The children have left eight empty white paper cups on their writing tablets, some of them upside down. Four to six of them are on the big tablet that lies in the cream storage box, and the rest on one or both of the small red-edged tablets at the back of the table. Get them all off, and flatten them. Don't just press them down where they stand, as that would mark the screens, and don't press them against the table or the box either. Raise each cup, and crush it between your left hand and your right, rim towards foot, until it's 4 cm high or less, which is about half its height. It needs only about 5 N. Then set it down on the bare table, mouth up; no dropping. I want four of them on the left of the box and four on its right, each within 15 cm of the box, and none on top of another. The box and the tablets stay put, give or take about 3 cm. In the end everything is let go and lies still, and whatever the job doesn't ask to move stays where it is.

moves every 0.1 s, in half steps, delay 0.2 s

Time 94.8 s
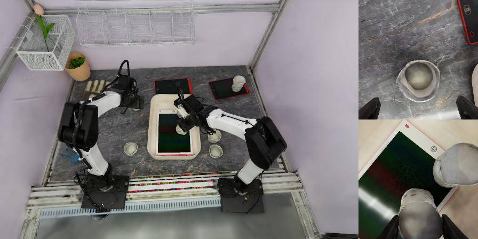C560 R508707366468589533575503566056 L442712398504589545600499494091

R500484500499500502490 L502486501501500496500
R500466500499500504490 L502474501500500490500
R498424499496504512504 L502444501500498477500
R500380500494508521500 L504416505500498467500
R498338503493512532500 L503392510500496457500
R500322500490516540490 L510384507501498453500
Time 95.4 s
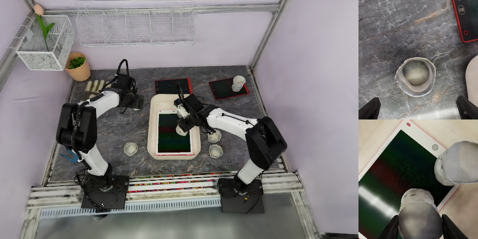C560 R507702366466589531576507565056 L443707397510589544599492494091

R502344491484516543490 L524406495496500449500
R504372485477516543504 L535430484492502448500
R505418486473514545500 L546456480490502447500
R500444493475514549500 L553466480493502447500
